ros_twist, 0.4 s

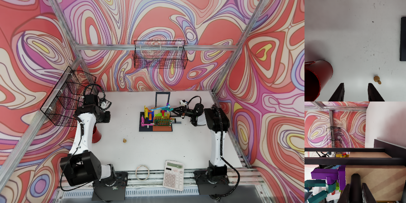R 440 -121 100, 21 98 0, 0 0 -100, 16. L 309 347 200, 40 -5 -91, -1 -100 5, 32. Camera -123 65 890, 64 -2 -77, -2 -100 1

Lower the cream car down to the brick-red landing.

right_twist: {linear: {x: 0.000, y: 0.000, z: 0.001}, angular: {x: 0.00, y: 0.00, z: -0.01}}
right_gripper: {position: 0.050}
left_twist: {linear: {x: 0.000, y: 0.000, z: 0.000}, angular: {x: 0.00, y: 0.00, z: 0.00}}
left_gripper: {position: 0.033}
